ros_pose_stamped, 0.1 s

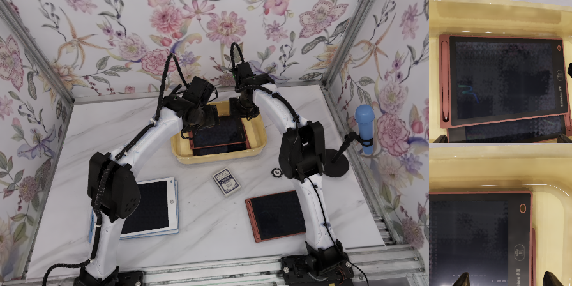R 529 -143 94, 33 11 -94, 3 -99 -11, 50. L 465 -7 154, 51 -19 -84, 1 -97 23, 76. Camera -84 -14 847, 55 -3 -84, -8 -100 -2
right_pose: {position: {x: 0.5286, y: -0.1426, z: 0.0940}, orientation: {x: -0.984, y: -0.003, z: -0.170, w: 0.055}}
right_gripper: {position: 0.0500}
left_pose: {position: {x: 0.4654, y: -0.0066, z: 0.1541}, orientation: {x: 0.958, y: 0.036, z: 0.263, w: 0.110}}
left_gripper: {position: 0.0765}

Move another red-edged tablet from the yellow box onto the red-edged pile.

right_pose: {position: {x: 0.5306, y: -0.1396, z: 0.0793}, orientation: {x: -0.984, y: -0.008, z: -0.171, w: 0.052}}
right_gripper: {position: 0.0502}
left_pose: {position: {x: 0.4936, y: 0.0194, z: 0.1267}, orientation: {x: 0.965, y: 0.030, z: 0.253, w: 0.067}}
left_gripper: {position: 0.0774}
